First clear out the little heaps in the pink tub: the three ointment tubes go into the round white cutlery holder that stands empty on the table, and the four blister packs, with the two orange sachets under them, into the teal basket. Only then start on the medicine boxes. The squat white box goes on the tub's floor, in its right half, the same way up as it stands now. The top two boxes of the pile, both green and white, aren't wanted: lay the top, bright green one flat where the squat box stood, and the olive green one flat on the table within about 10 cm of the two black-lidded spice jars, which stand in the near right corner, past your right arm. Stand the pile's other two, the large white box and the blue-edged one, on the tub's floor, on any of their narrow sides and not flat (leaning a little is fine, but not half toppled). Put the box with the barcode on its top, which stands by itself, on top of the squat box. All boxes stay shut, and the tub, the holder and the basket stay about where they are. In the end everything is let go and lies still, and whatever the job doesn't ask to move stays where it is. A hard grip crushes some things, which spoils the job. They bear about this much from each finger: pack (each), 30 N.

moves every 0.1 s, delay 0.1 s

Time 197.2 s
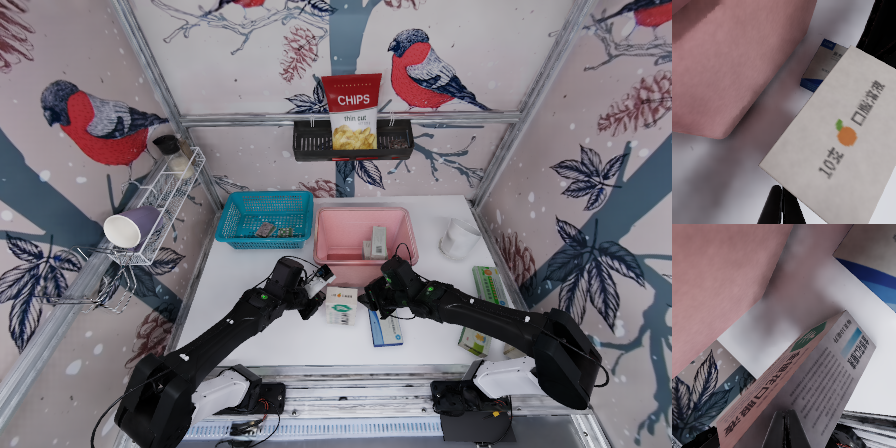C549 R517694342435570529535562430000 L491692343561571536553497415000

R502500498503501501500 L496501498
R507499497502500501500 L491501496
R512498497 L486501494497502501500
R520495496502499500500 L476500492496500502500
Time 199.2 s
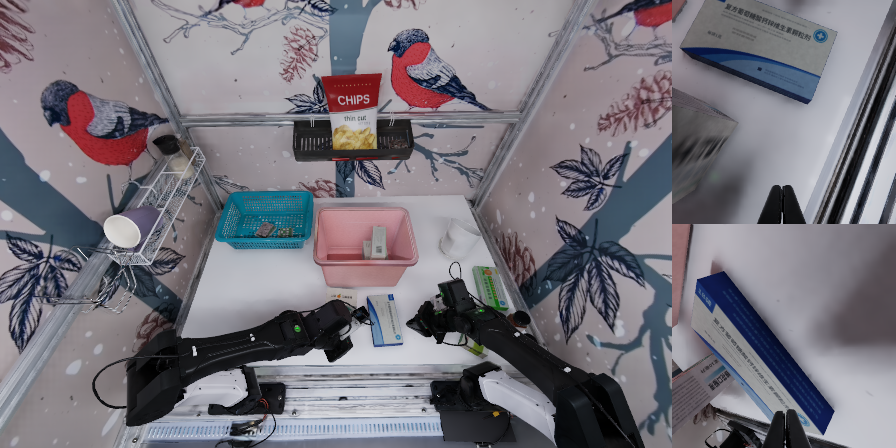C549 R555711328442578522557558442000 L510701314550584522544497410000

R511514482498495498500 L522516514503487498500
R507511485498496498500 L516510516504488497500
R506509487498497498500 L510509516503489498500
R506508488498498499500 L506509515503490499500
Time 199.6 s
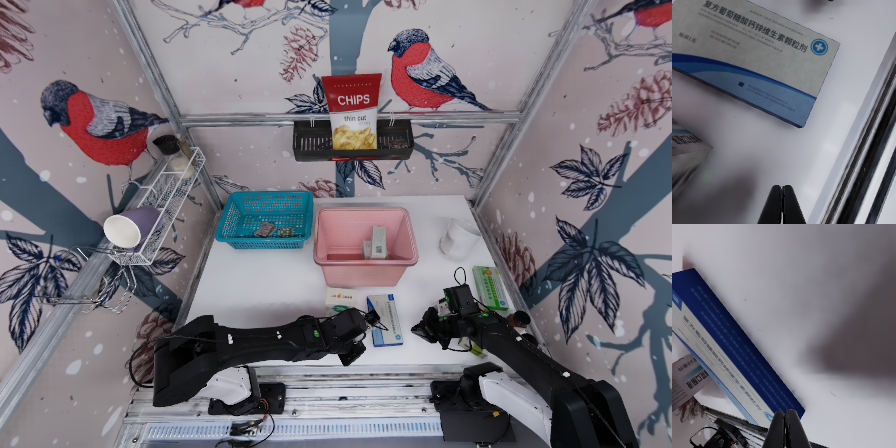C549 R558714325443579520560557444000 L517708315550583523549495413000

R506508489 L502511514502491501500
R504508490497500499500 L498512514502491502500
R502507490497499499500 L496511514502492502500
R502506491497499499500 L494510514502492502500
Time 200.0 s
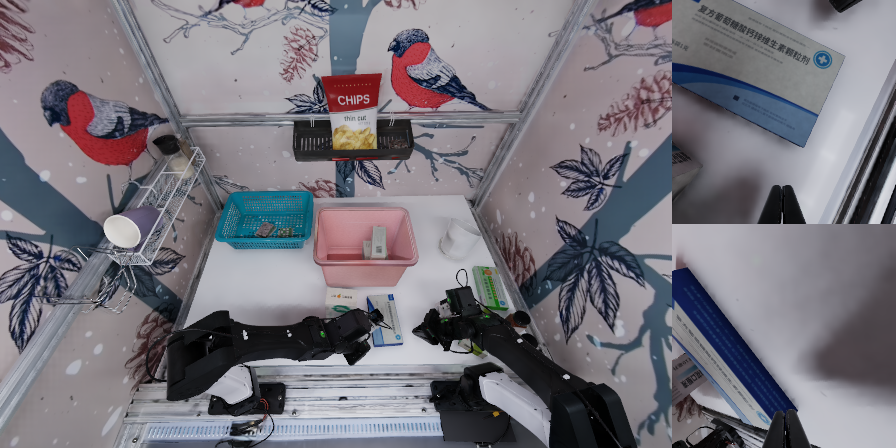C549 R559715324443579520560558444000 L521711316552582524551493414000

R502505492497500499500 L492509512501493502500
R502505492497500499500 L489511512501492504500
R502505493 L487514511500492505500
R502503495 L486514509500492505500
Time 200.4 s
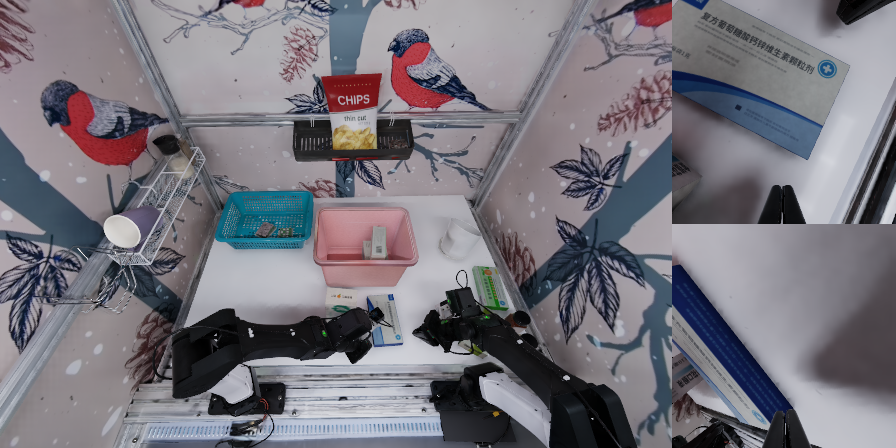C549 R560716323443580519560557444000 L522712317553581525551492415000

R501502497 L486512509501493505500
L487509508501493505500
L488507508501493504500
L487507508501493505500
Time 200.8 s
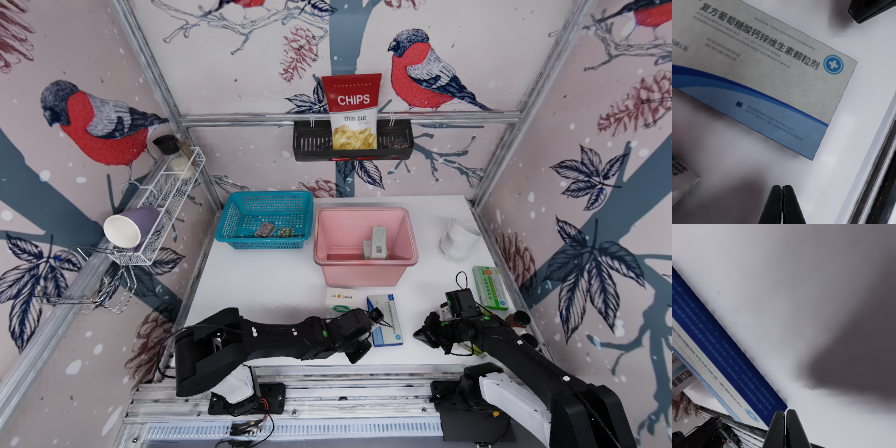C549 R560716322443580518560556443000 L522713318552582525552492415000

L487507508501493505500
L488507507501495505500
L489507505501496504500
L491506503500497504500
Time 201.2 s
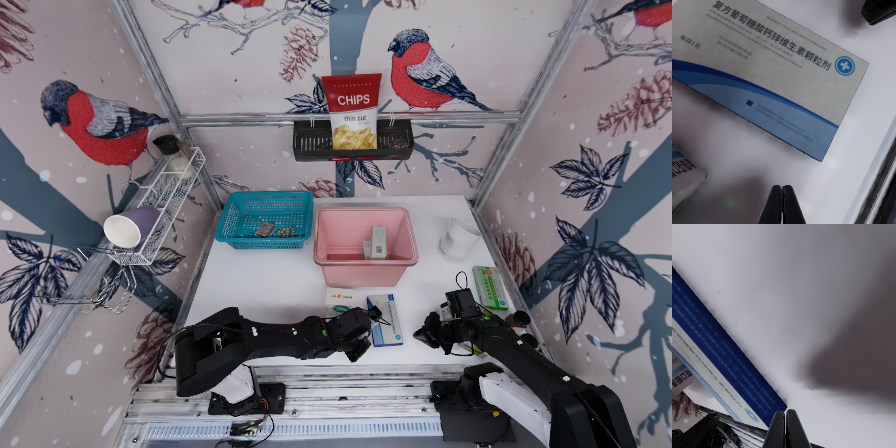C549 R560716322443580518560556443000 L521714319551582527555493417000

L494504500500499503500
L498501500
hold
hold
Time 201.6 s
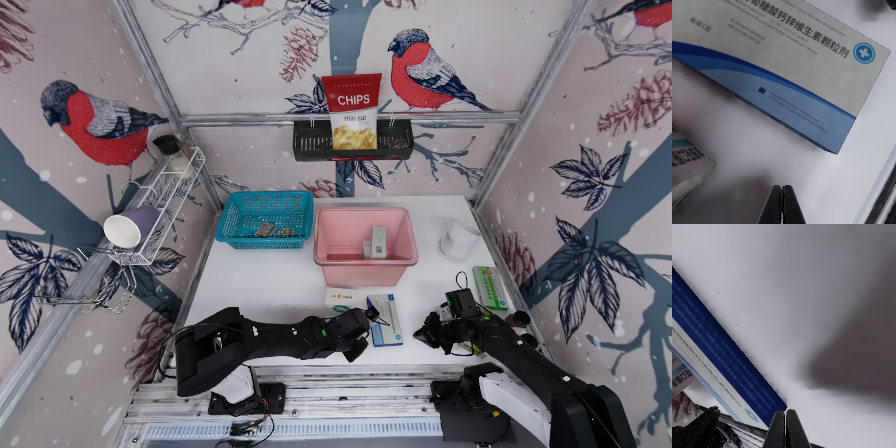C549 R560717322443580518560556443000 L518715320548583528557495418000

L502499500
L502499500
L502498500
L502498500
L502498500
L502498500
L502498500
L502498500
L502498500
L502498500
L501498500
L502498500
L502498500
R496502503501501500500 L506501501501500499500
R492505505502502500500 L511504502501500498500
R489508505502502501500 L514509502
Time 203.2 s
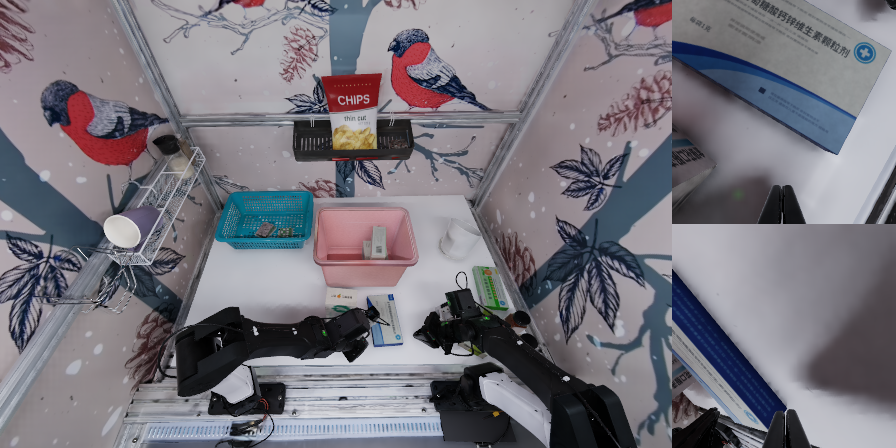C549 R560717322444580518561556443000 L519716320547584528557495418000

R487509505502503501500 L515511502501499499500
R485506505501503501500 L518507501
R483503505501503501500 L521502501
R482500506501503501500 L521498502501499497500
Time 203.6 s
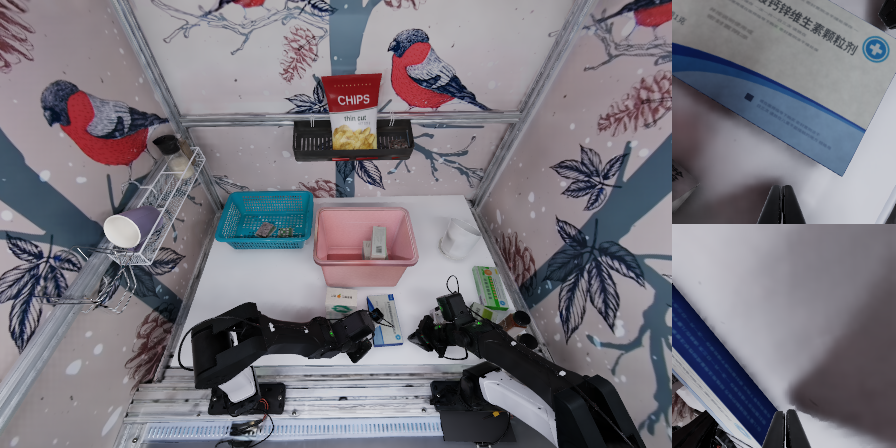C549 R556720321444581518561555444000 L522720320546585527557495418000

R483500505501504501500 L520498503501498497500
R484500503500503501500 L518498502
R485500501499502501500 L517500501
R488498502 L515498499
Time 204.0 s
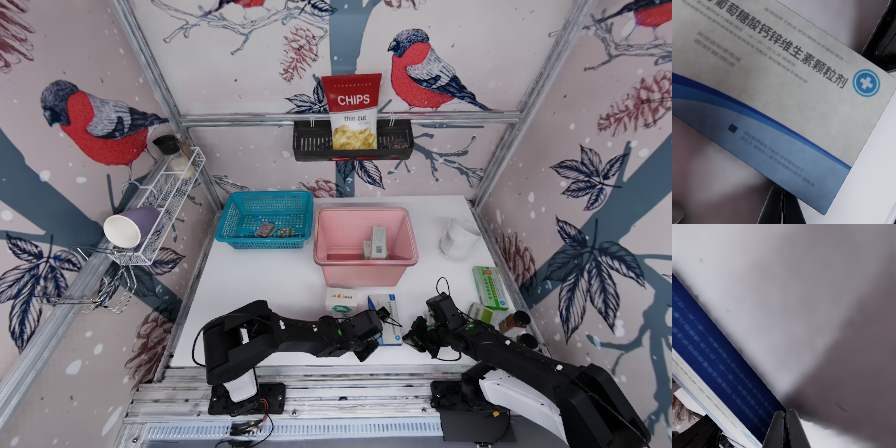C549 R552721321445582518562554443000 L526720321545585528558496419000

R489496503501500503500 L516495498501501496500
R490495503501499504500 L516493497500501494500
R490495503501498504500 L516493497500502494500
R492489496493498503500 L513486496500502496500
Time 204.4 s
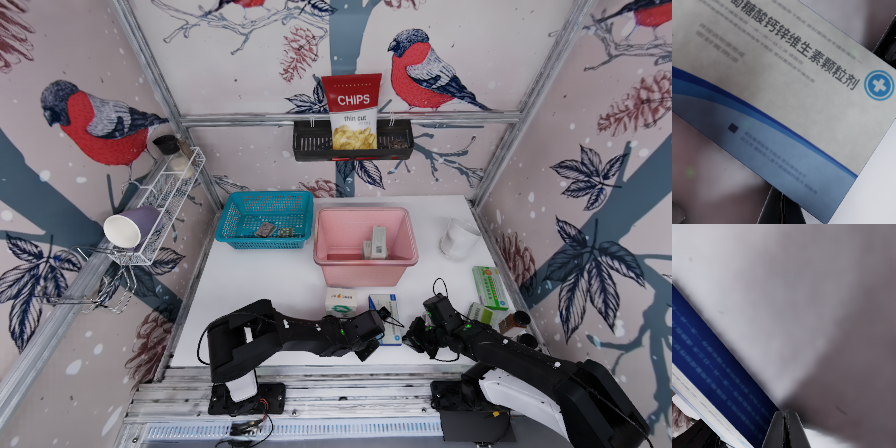C549 R551722321447583518562553442000 L526721322543586529559498419000

R494483489484497502500 L509480494499502498500
R494470488477497502500 L508470494499502498500
R493460488473497504500 L507462495499501497500
R492455490474497505500 L506456496500501496500
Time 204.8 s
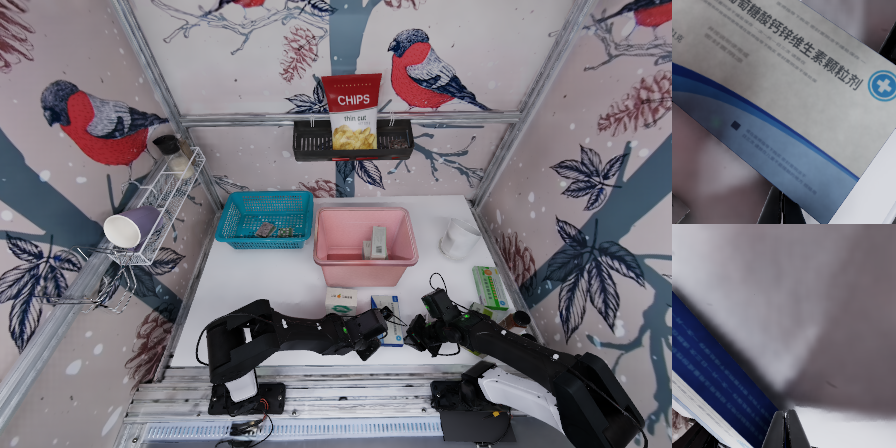C549 R552718319450586507563542434000 L526718321541587528559499419000

R491455489474497505500 L506455496500501495500
R489457493477498506500 L505456495500501496500
R488457498478498506500 L504457495500501496500
R488461499488499507500 L507460492493502495500
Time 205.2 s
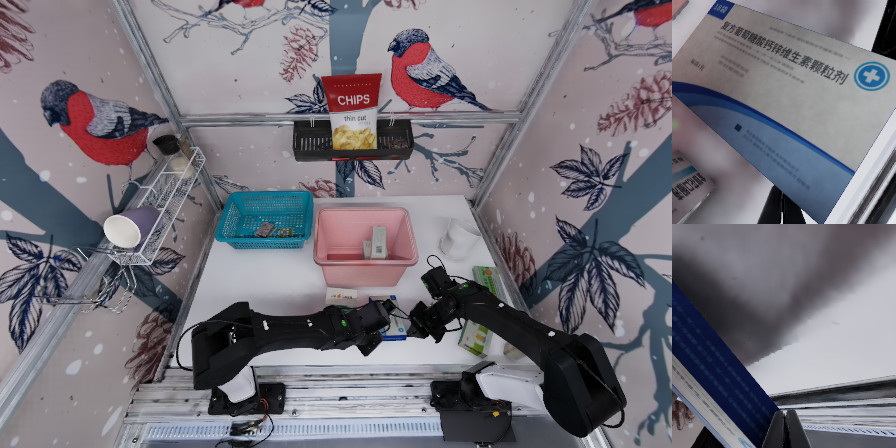C549 R552707320452587489562525426000 L526707321541587528559498419000

R488464499497498508500 L508463489487503493500
R489469495505498509500 L510467489483503492500
R488470497510498509500 L510469490481502491500
R487471499513498509500 L509470492481501491500
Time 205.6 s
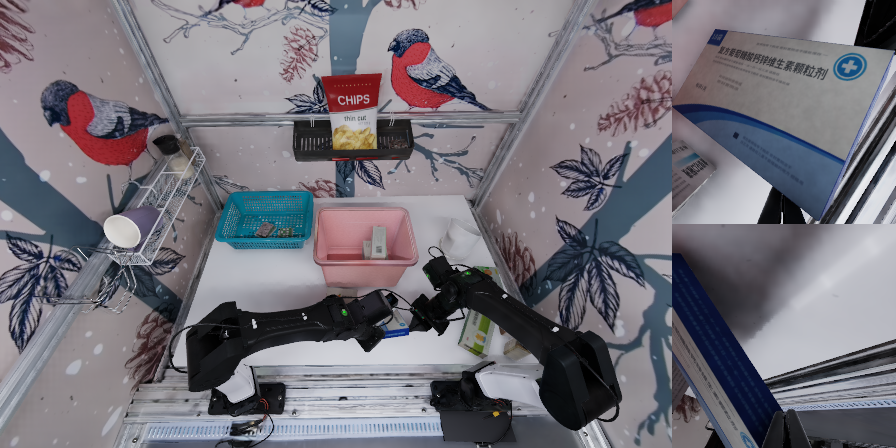C549 R552700321451586488562524425000 L526699319541589518558490419000

R488474499513498507500 L510472492481501492500
R489476499512499506500 L511473492481502492500
R490478500513499506500 L511476492481502492500
R490479500513499506500 L511478491480502492500
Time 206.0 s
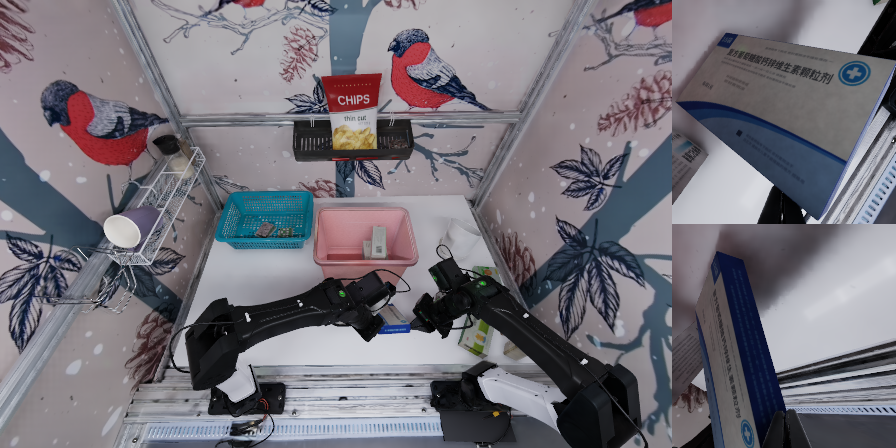C549 R552693321449586500562537431000 L526692320543590504559475423000

R490479501514499506500 L511478491480502492500
R489480501513498507500 L512479495483501492500
R488480501513498507500 L513479498486501492500
R487484503509498507500 L512484497490501493500
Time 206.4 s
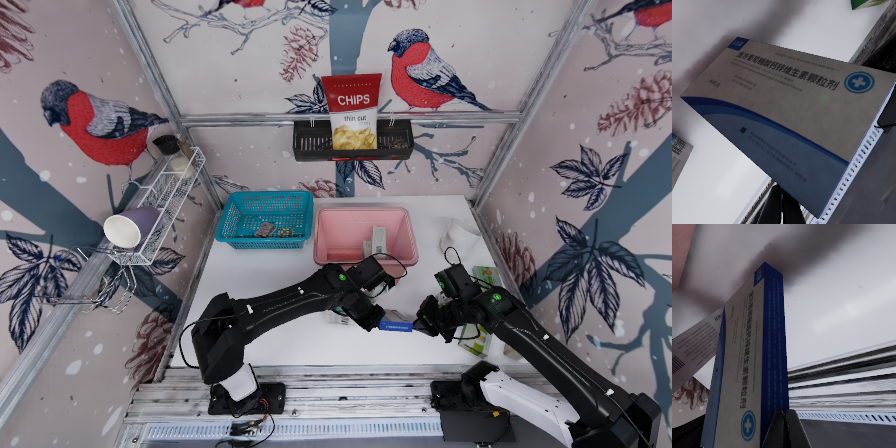C549 R552688319449585511562545436000 L527687320545589491560462429000

R487487505507498507500 L511489495493502494500
R487490507504498507500 L510493493494503494500
R487490507504498506500 L510494492495503494500
R487490507504498506500 L510494493495503494500
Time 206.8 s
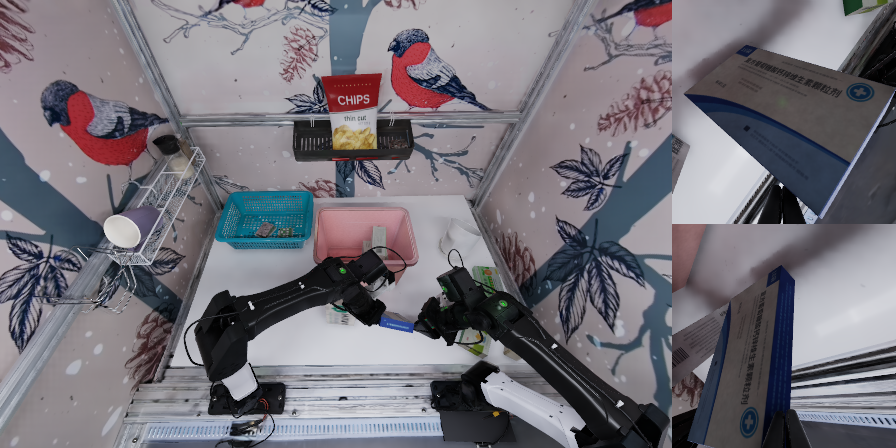C549 R552687318449585513563548438000 L527685321546588488560459431000

R487490508504498506500 L510494493496502495500
R488490508504499506500 L510494494496502495500
R489490509504499506500 L510494495497502495500
R489489509505499507500 L510494495498502494500
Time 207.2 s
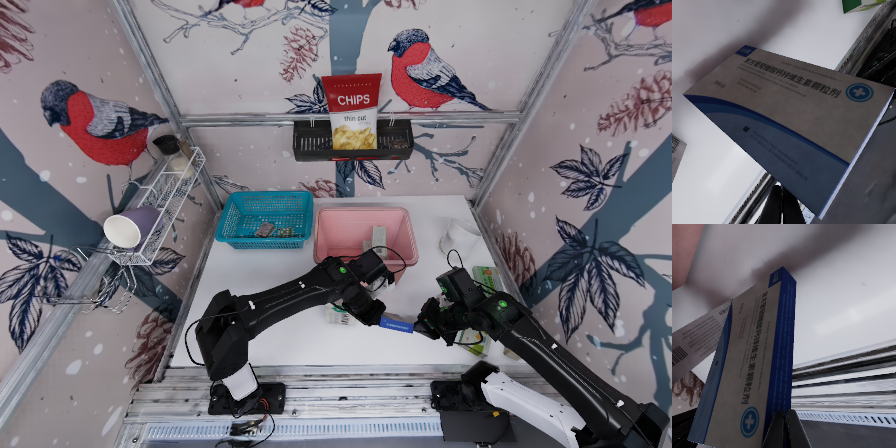C549 R552687318448585513563548439000 L527685320546588486560458432000

R489489509505499506500 L510494495498503494500
R485489503505501506500 L506494489499502494500
R481489497504504506500 L501494482501501494500
R476488491504504506500 L495495474502501495500
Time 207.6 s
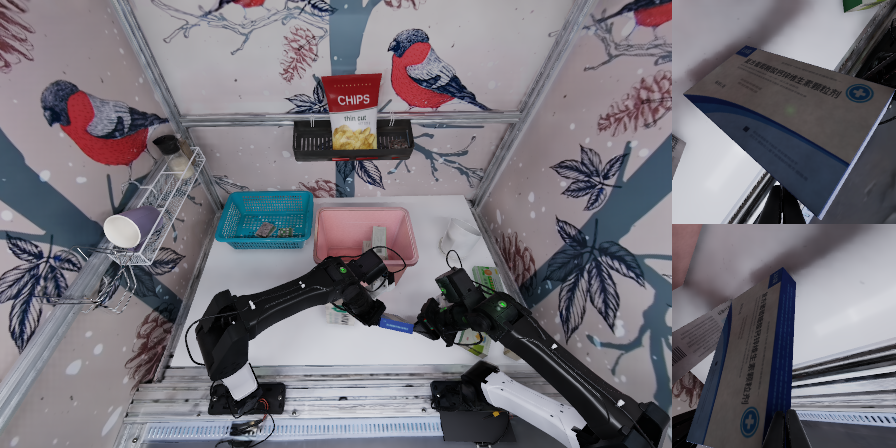C549 R551687317449585513563547438000 L527686320546588485561457433000

R473486489505505507500 L493492469504502494500
R469485493506505508500 L489490473506502494500
R465485497506506509500 L487492477507502493500
R460484504506506509500 L482494484508502494500
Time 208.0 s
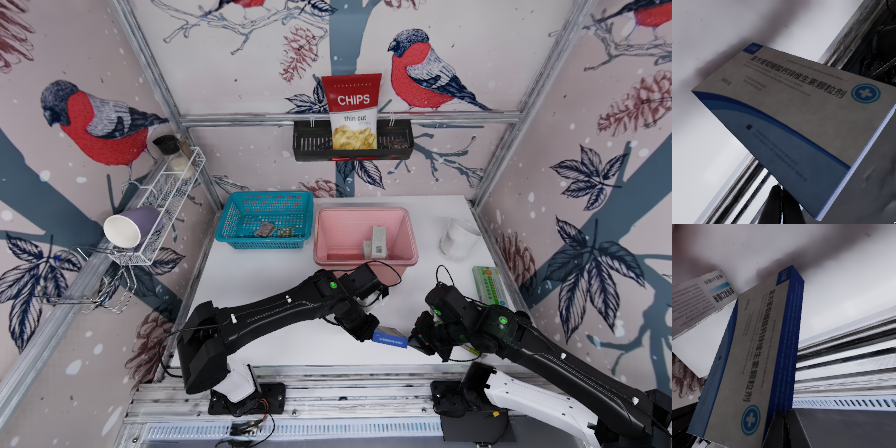C549 R545687307448585511565547441000 L521686310545588485560458432000

R455484508506506509500 L478496490508501495500
R452484512506506509500 L476497495508501495500
R450481513506506510500 L474497496508502496500
R448475515507506512500 L472498500509503496500
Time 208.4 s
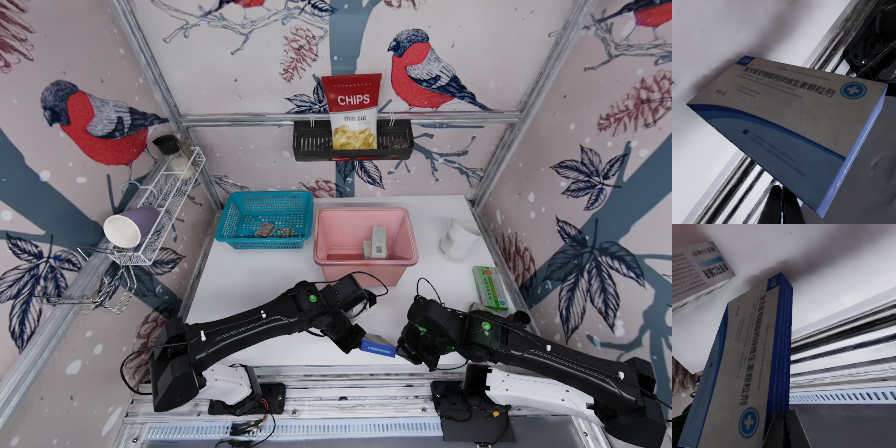C549 R537689303450586508567544441000 L512685306546588488560460430000

R447473517508505513500 L470498502509503497500
R447474520508505513500 L471500504509503497500
R450475521508505513500 L473501505508504498500
R458475521507504513500 L480502505506504498500
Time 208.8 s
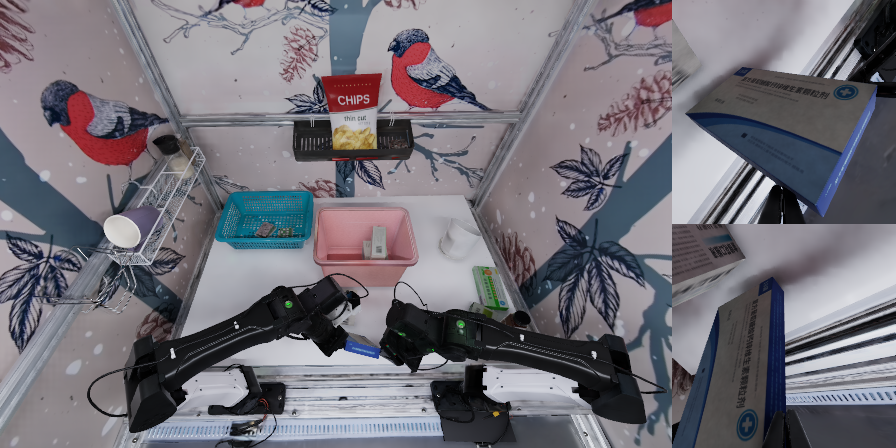C549 R527689303451587508567543440000 L502684306547588493559463428000

R461475520507504512500 L484503504505504498500
R464475519507503512500 L486503502505504498500
R464476518507503511500 L486503500504504499500
R468476517507503512500 L489503499503504499500
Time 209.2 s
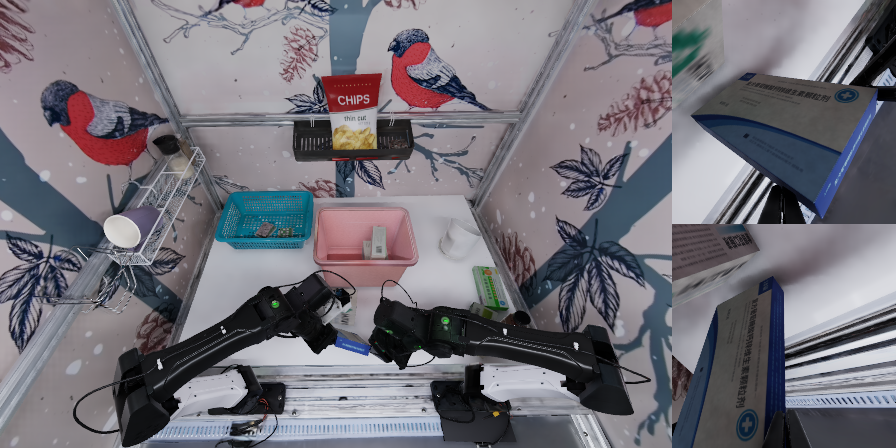C549 R521689305451587508567543440000 L497684308548588497559466427000

R470476517507503511500 L491503499502503499500
R471476517507503511500 L491504499502503499500
R470476517507503511500 L490504498502503499500
R472477516507503511500 L492504497502503499500
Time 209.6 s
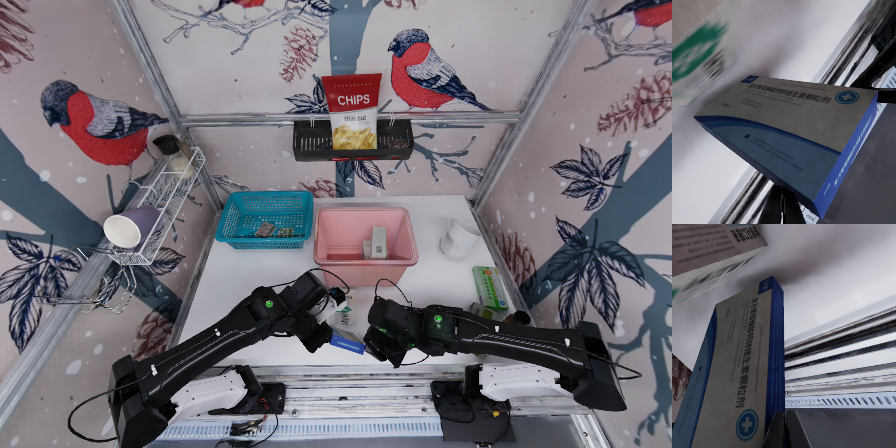C549 R518689305451587508567543440000 L494684309548588499559467426000

R472477515507503511500 L493504497501503499500
R472477516507503511500 L493504498501502498500
R474477516507503510500 L494504497
R476478516507503510500 L496504495500503499500
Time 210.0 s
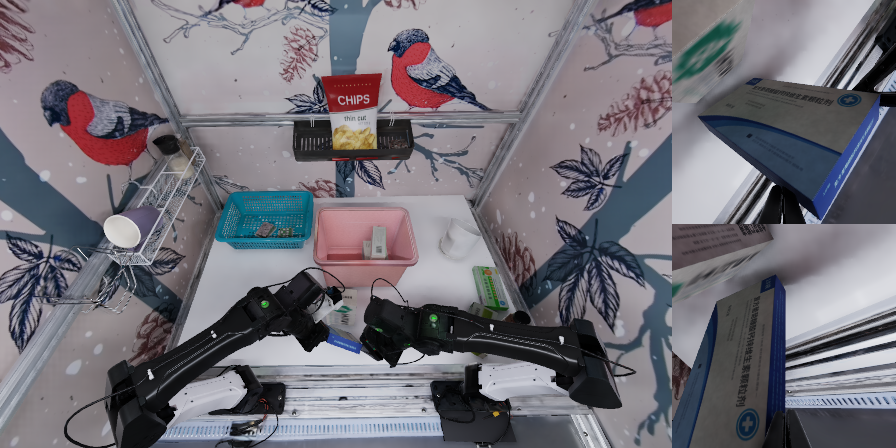C549 R516689306451587508567544440000 L492684310548588501560468426000

R479478515507503510500 L498504494500503499500
R480478515507503510500 L499504494500503499500
R479478515507503510500 L499504495500503499500
R479478515507503510500 L499504495500503499500
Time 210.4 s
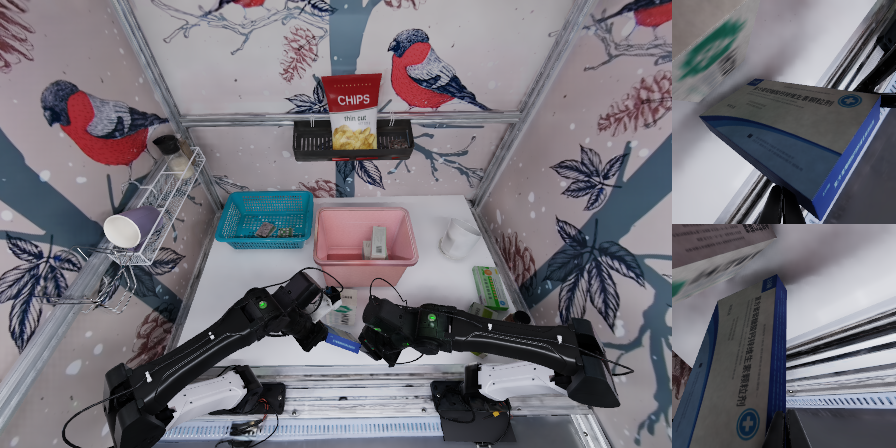C549 R515689306451587508567544440000 L492684310548588502560469426000

R480479514507503510500 L499503495500503499500
R481480514507503510500 L500502496499503498500
R481480514507503510500 L500502496499503498500
R481478520506502510500 L501501503501503498500
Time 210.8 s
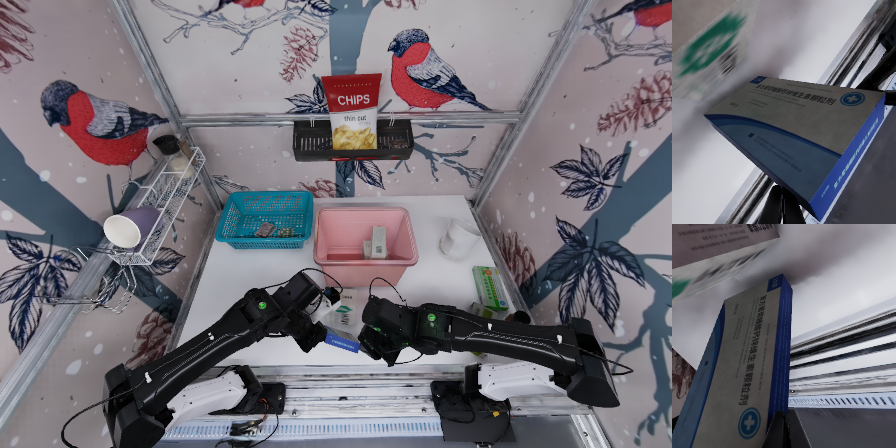C549 R515689306450586509567544440000 L491684310548588502560469426000

R482477526506501509500 L502500509503504498500
R481476531506501509500 L502500514503504498500
R482477534506500509500 L504499518504504498500
R483478532506499509500 L506496519504505497500
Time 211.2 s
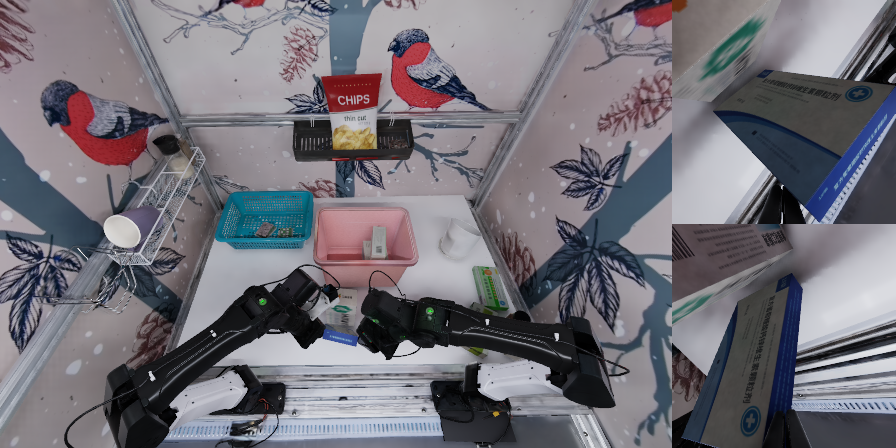C549 R514687311450586511565546439000 L490686314546589503560471426000

R484481530505498509500 L509493521505505495500
R484483527504497508500 L510491522506504495500
R484485525504497508500 L510491522506504495500
R484486517504496507500 L510491517506504494500
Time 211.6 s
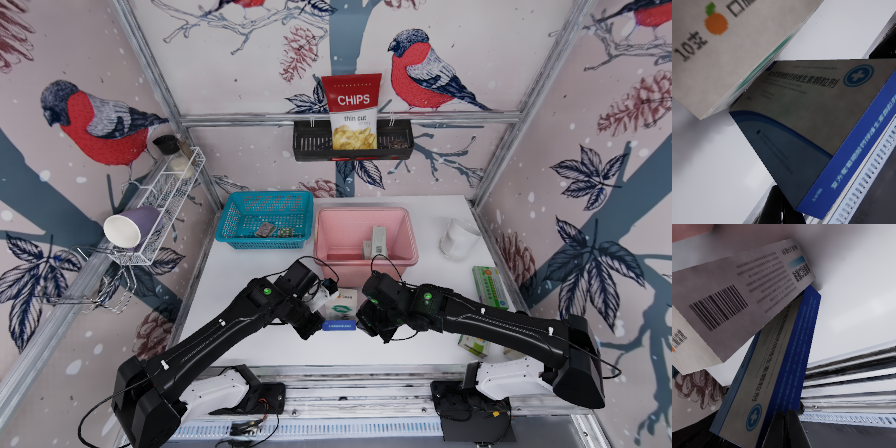C549 R514685320449585514562547438000 L489687319544590503561473425000

R485486515503496508500 L510490518506503494500
R485486514503496508500 L510490518506503494500
R485487513503496508500 L511490517506503494500
R485487511503496507500 L510491516506503494500
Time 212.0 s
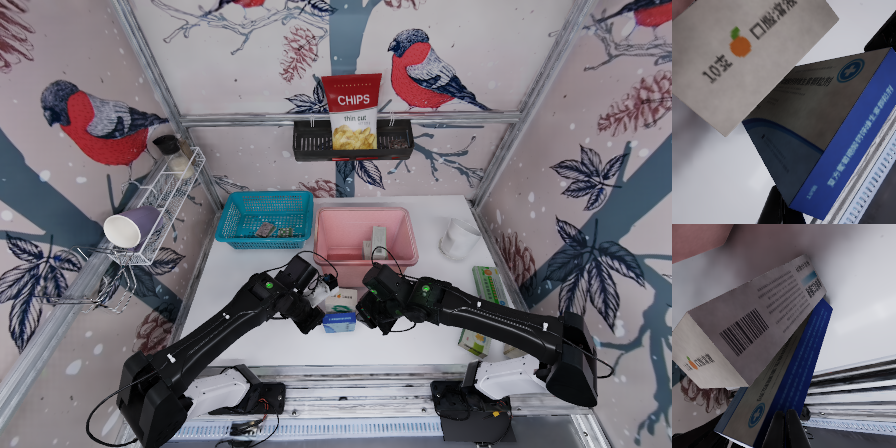C549 R514685325449585516562548438000 L489687322544590504560474424000

R485488510502495507500 L510491515506502495500
R485487511502496507500 L510491516506502495500
R486488511502496507500 L510491516506502495500
R485488510502496507500 L509491517506502495500
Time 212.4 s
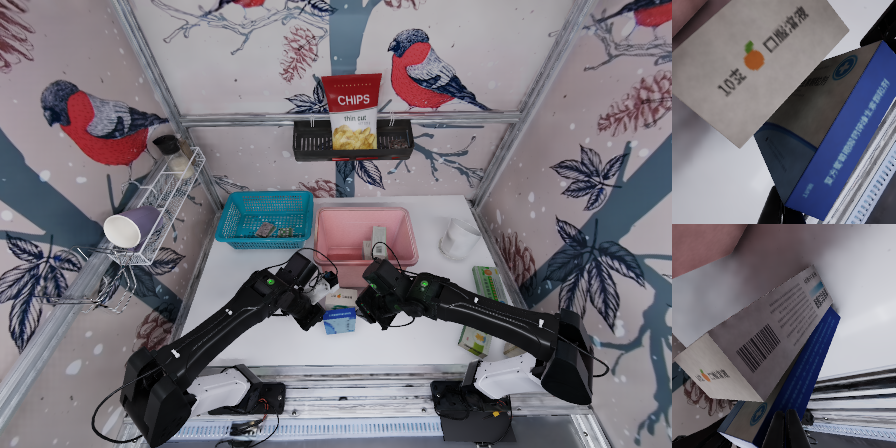C549 R514685328449585516562549438000 L489687324544590505560475424000

R485488507502496507500 L509491515506502495500
R485488504501496507500 L509491513506502495500
R485488502501496507500 L510491510505502494500
R486488502501496507500 L509490510505501494500
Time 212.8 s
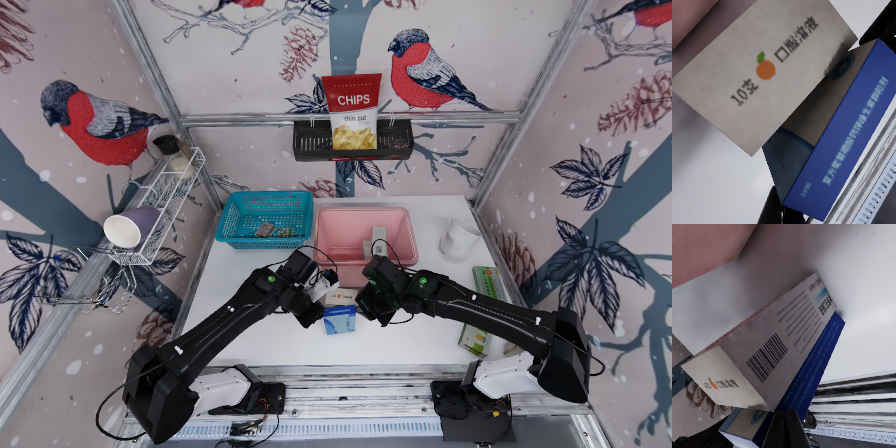C549 R514685330449585517561549438000 L489687326544590505560475424000

R486488501501495507500 L509491509505501495500
R486488501501495507500 L509491509505501495500
R486489500501496507500 L509491508505502495500
R486489500501496507500 L509491508505502495500
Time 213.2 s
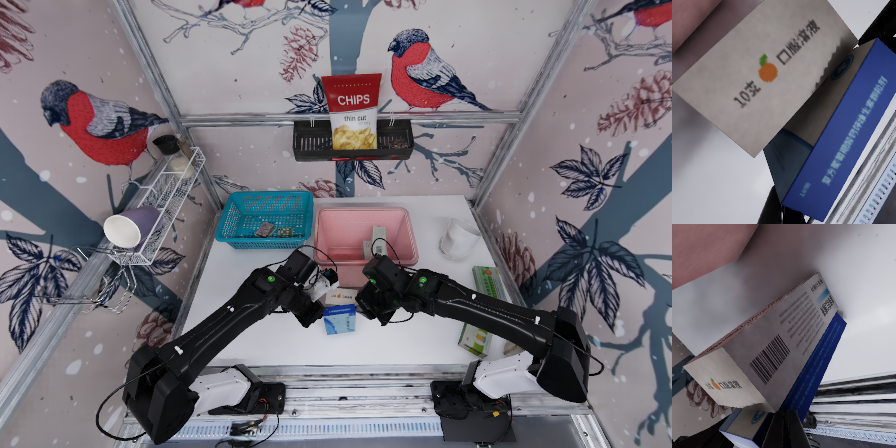C549 R514685330449585517562549438000 L489687326544589506560476424000

R486489500501496507500 L509491508505502495500
R486490500501496507500 L509492513505502495500
R486491500501496507500 L509492518505502495500
R486491500501496507500 L510492518505502494500
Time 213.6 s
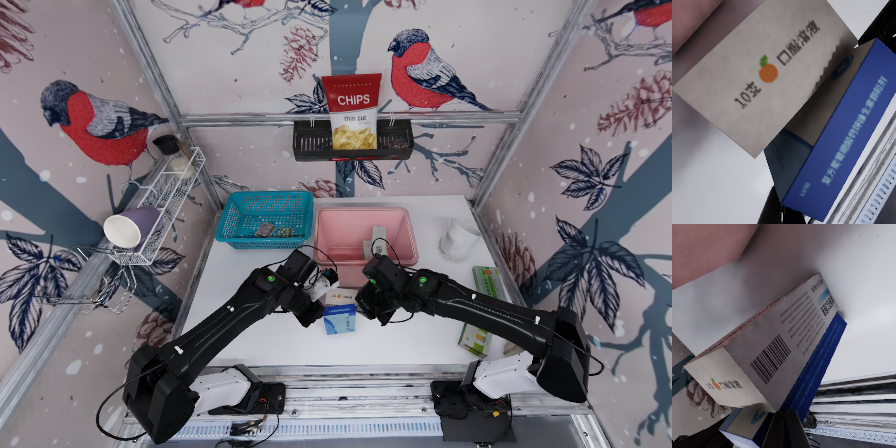C549 R514685330449584517561549438000 L489687327544590506559476423000

R486493499501496507500 L510494517505502494500
R487495499501496507500 L510495514504502494500
R487496499501496507500 L510495511503502495500
R488498498501496506500 L509497507503502495500
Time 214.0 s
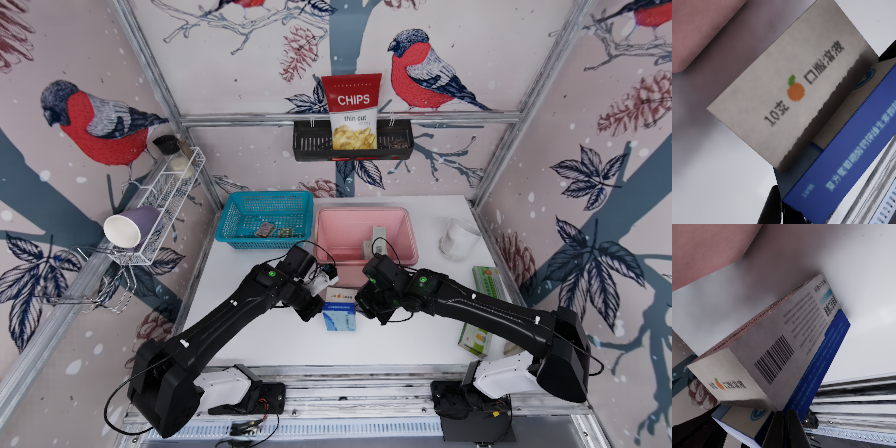C549 R514685331448584517561550439000 L489688331544589509560477423000

R489501498501496506500 L509498504502503495500
R490503498501496506500 L508500502502503495500
R491505498501496505500 L507502501501502495500
R491502499501497505500 L507502500501502495500
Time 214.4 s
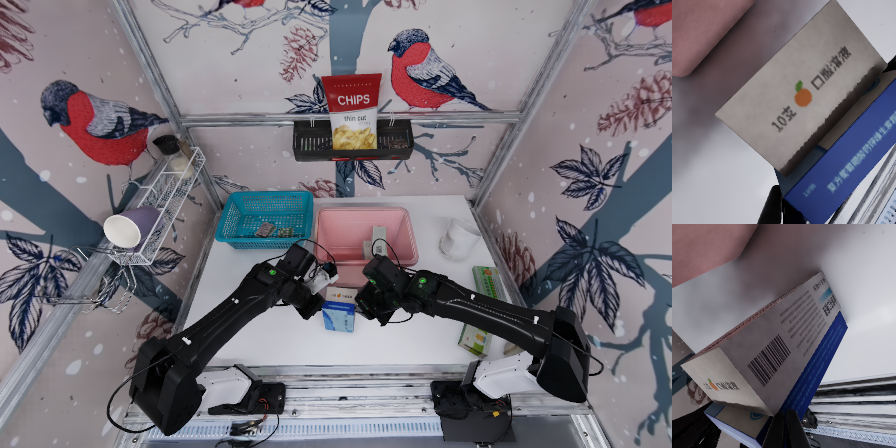C549 R514686330448584516561550439000 L489688332545589510560478423000

R491499500501497505500 L507502499500502496500
R491498500501497505500 L507501498500503496500
R491498501502498505500 L506501497500503496500
R492498501502498505500 L506501497499503496500
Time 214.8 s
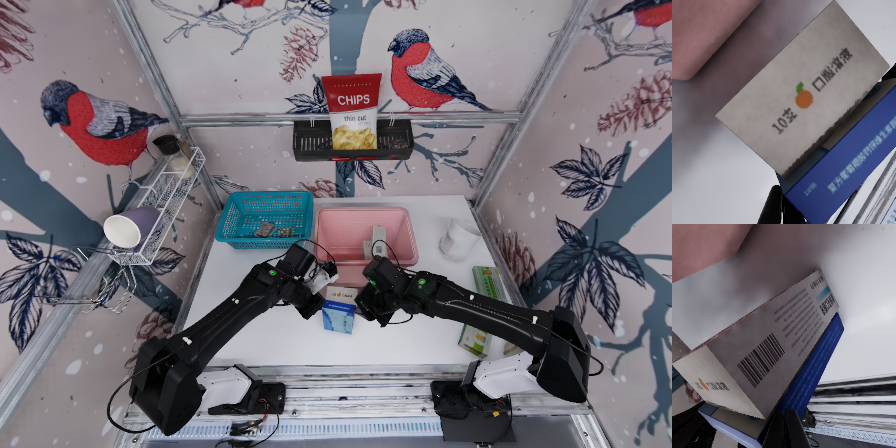C549 R513687330447584515562550439000 L489688333545589511560479423000

R492498501502498505500 L506501496499503496500
R492498501502498504500 L506501496499503496500
R492497501502498504500 L507501495499503496500
R492497501502498504500 L507501495499503496500
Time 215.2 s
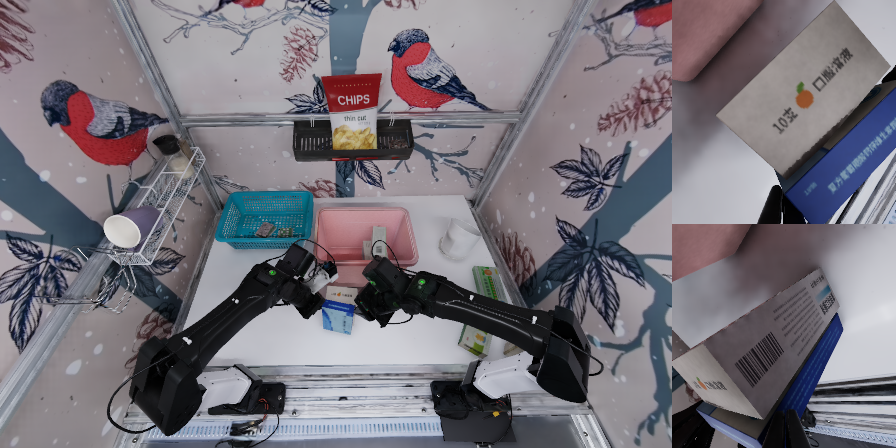C549 R513687330447583515561550439000 L489688334545588511560479423000

R493498502502498504500 L505502494499503496500
R494499502502498505500 L504502493499503497500
R495501502502498504500 L503502492498503497500
R496502502502498504500 L502502491498503497500
R498500503502499504500 L501501491498502497500
R499500503502499504500 L501501491498502497500
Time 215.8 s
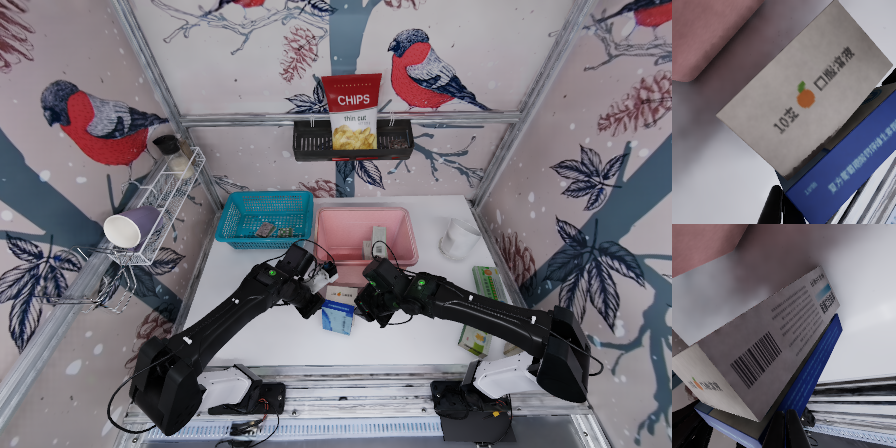C549 R513688330446583515562550440000 L489689334545588511560479423000

R499500503502499503500 L502500491498503496500
R499500503502499502500 L502500491498503497500
R500500503 L502500491498503497500
R500500503 L502500490498503497500
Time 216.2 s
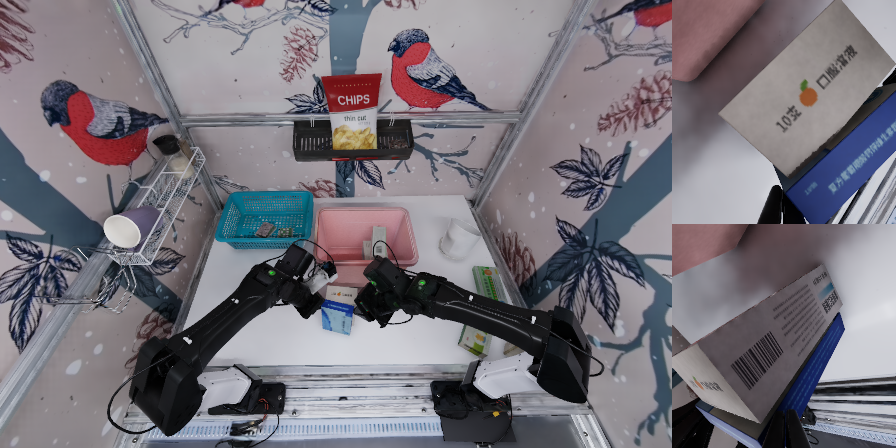C549 R513688330445582514561551440000 L488689334546588511560479423000

R500500503 L502500490498502497500
R500500502 L502500491498502497500
R500500503 L503500492498502497500
R500500503 L503500494498502498500
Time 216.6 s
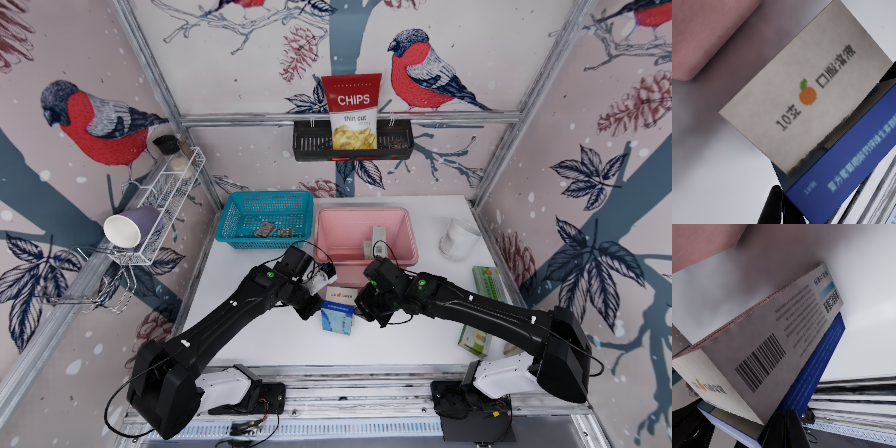C549 R513688329445582514562551440000 L488689333546588511559479422000

R500500503 L503500494498502498500
R502501502 L501502494498502498500
R504503502 L498503494498502498500
R506504501 L497505493498502498500
R507506501 L496506493
R508507500 L495507493
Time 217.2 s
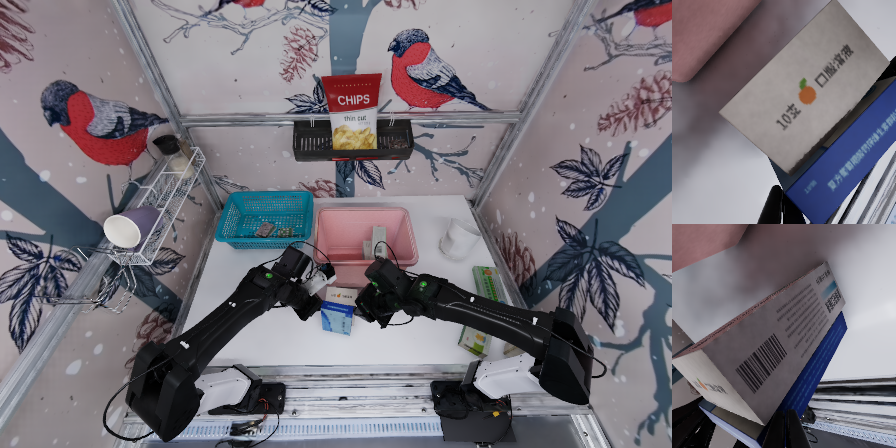C549 R513688329443581514561553441000 L488689333549587511558478422000

R510508500 L493508493
R512508500 L491508492497501502500
R514508500500501497500 L489509492497501503500
R517508499500501496500 L486508491496500504500
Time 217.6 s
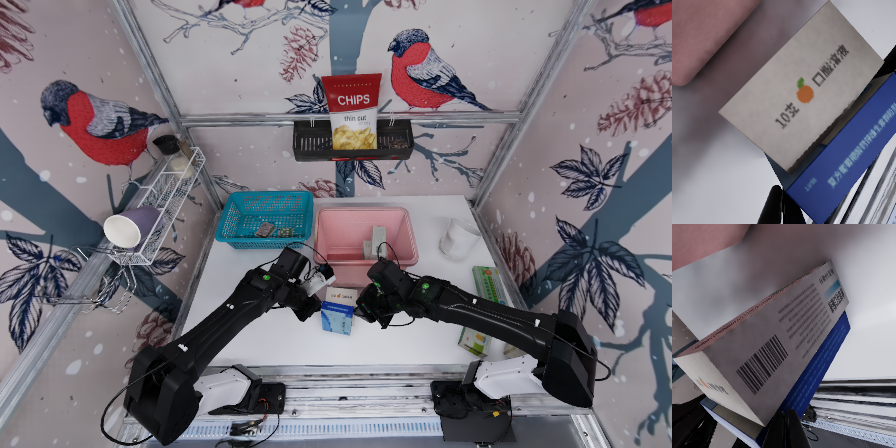C549 R513688329441579515560555442000 L488689333551585511556476420000

R519508497499501495500 L483508490496500505500
R524506495498500495500 L478506489496499505500
R528505493497500494500 L473506488495499507500
R532504491497500493500 L468505487494498509500
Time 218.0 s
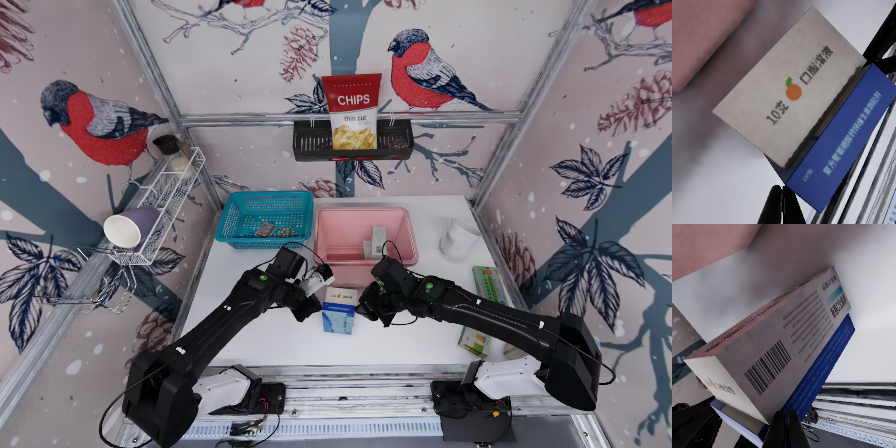C549 R514686331439577516558558443000 L488687332555583510552475419000

R535506488496500491500 L465505485494498510500
R542512485496500488500 L471499486496501512500
R549517485495500486500 L478491488498504513500
R555520485495499484500 L489480493501510515510
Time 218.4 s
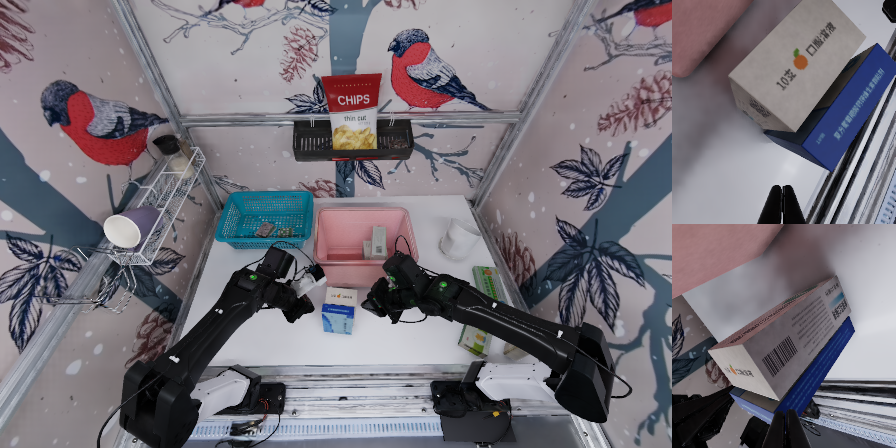C549 R519682332437576519557561445000 L483685330555583509552475418000

R558520486495499483500 L495475497502514517510
R548520484494498484500 L493487496500511517508
R548519485494498484540 L497496498500512518540
R551518488494497483540 L501502498500514520540
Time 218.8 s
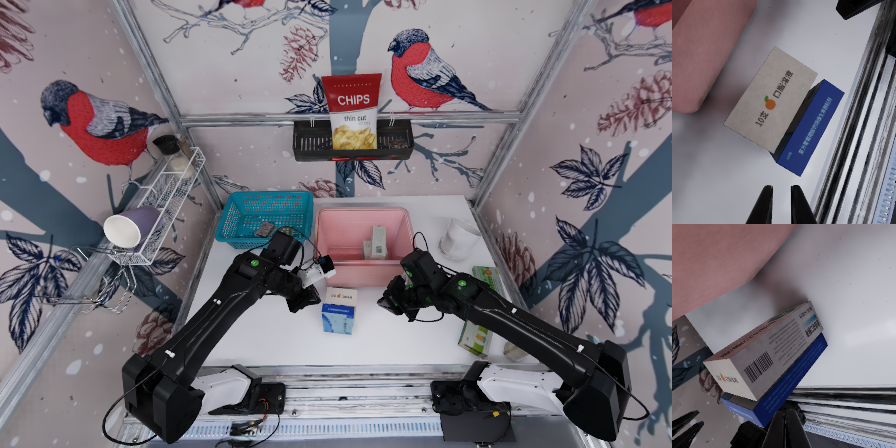C549 R530681333442579522560559446008 L488674332554584507539483409020

R556515492495498482540 L510502503502519520540
R557511493495497482540 L512505507504520520538
R554506491496496482539 L508511507505519519528
R553502489497496483520 L506514506506519519509
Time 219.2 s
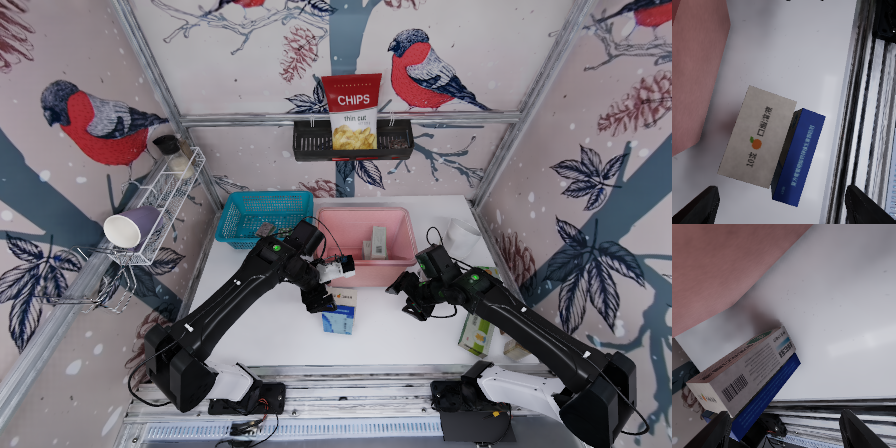C549 R543683337450584524565554447074 L498670334550587500518490402082

R541504484496496485500 L496514503504512517500
R539505481495497486500 L492514503504509516500
R538505481495498487500 L488515502503507516500
R537504482495499488500 L489514503503506515500
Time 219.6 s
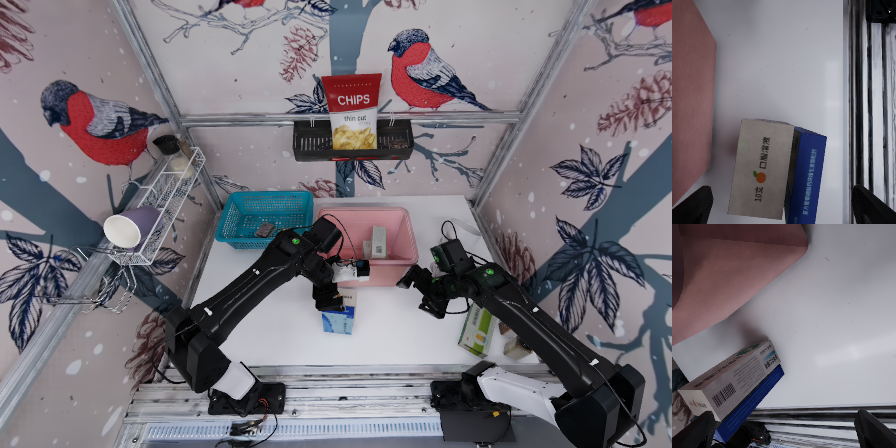C549 R552681338456586526570551450086 L504671335546589498501496400087

R534503481495500489500 L488515502502504515500
R529503480495499489500 L486515502502503514500
R527504480494500490500 L485514502502502514500
R523506481493500491500 L484513503502501513500
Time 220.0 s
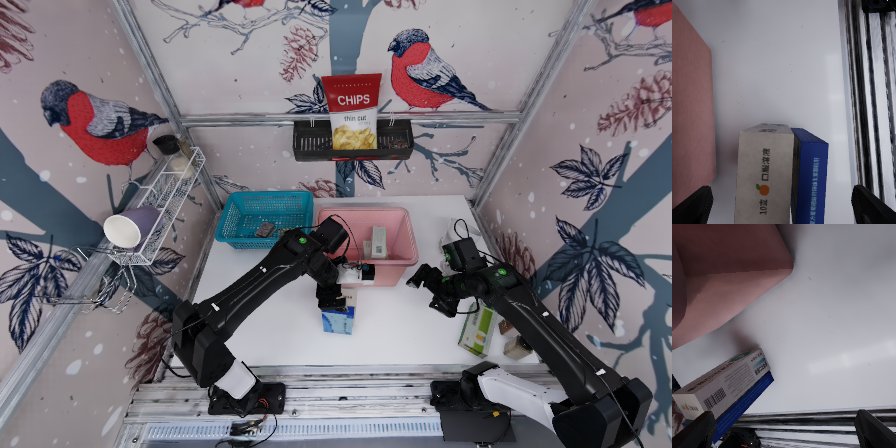C549 R559679339460587529572550452086 L506672334544590497494499400087

R522506481493501492500 L484513503502500513500
R521506481493501492500 L484513503502500513500
R521505481493501492500 L484513503501500513500
R521505481494501492500 L485514504501499513500
